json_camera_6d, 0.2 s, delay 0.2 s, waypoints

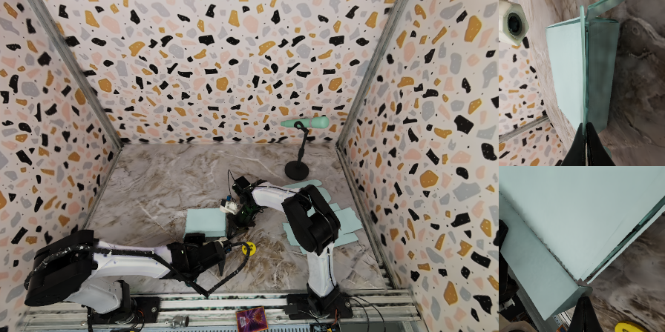R -72 259 846, -53 78 33, 63 11 77, 0. L -181 255 825, -8 -21 97, 2 98 21, 1. Camera 858, 1 -66 -75
{"right": {"position": [-0.072, 0.259, 0.846], "rotation": [-0.565, -0.618, 0.546, 0.628, 0.106, 0.771], "gripper": 0.000}, "left": {"position": [-0.181, 0.255, 0.825], "rotation": [0.997, -0.035, 0.074, 0.019, 0.977, 0.211], "gripper": 0.001}}

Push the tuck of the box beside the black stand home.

{"right": {"position": [-0.076, 0.261, 0.847], "rotation": [-0.572, -0.612, 0.546, 0.628, 0.101, 0.772], "gripper": 0.001}, "left": {"position": [-0.181, 0.255, 0.825], "rotation": [0.997, -0.036, 0.074, 0.020, 0.978, 0.208], "gripper": 0.000}}
